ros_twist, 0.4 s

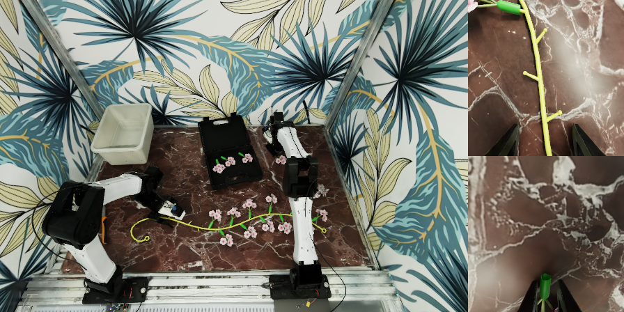R 562 -307 17, 25 -16 -96, 46 -85 26, 21. L 239 145 15, -24 -50 -83, -91 42 0, 55. Camera -99 -74 880, 60 -2 -80, -2 -100 1

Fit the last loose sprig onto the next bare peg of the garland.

right_twist: {linear: {x: -0.002, y: 0.000, z: 0.027}, angular: {x: 0.00, y: 0.00, z: 0.00}}
right_gripper: {position: 0.003}
left_twist: {linear: {x: 0.000, y: 0.000, z: 0.000}, angular: {x: 0.00, y: 0.00, z: 0.00}}
left_gripper: {position: 0.041}
